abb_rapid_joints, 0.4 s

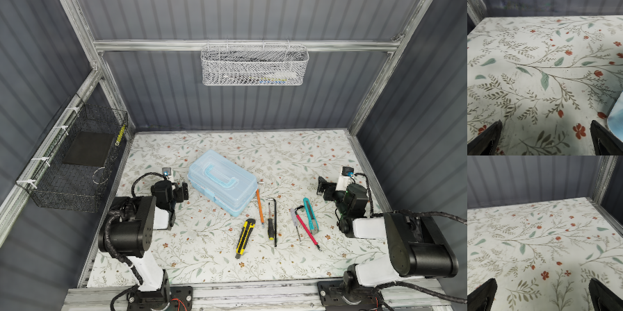R joints -6 86 17 50 -1 3, 376 -334 98, 95 -7 -32, -9 -99 -7, 90. L joints -1 101 27 45 -6 -1, 409 319 40, 87 10 -48, 9 -100 -5, 90. Camera -120 84 879, 63 -3 -77, -4 -100 1
T_ROB_R: MoveAbsJ [-5.6,85.6,17.4,50.4,-0.7,3.2], vmax, fine, tool0;
T_ROB_R: g_MoveTo 90.4;
T_ROB_L: MoveAbsJ [-0.6,100.6,27.3,44.7,-6.2,-0.6], vmax, fine, tool0;
T_ROB_L: g_MoveTo 90.4;

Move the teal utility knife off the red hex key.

T_ROB_R: MoveAbsJ [2.6,64.7,28.1,4.6,3.3,3.7], vmax, fine, tool0;
T_ROB_R: g_MoveTo 66.1;
T_ROB_L: MoveAbsJ [-1.4,88.1,18.5,40.9,-4.4,0.3], vmax, fine, tool0;
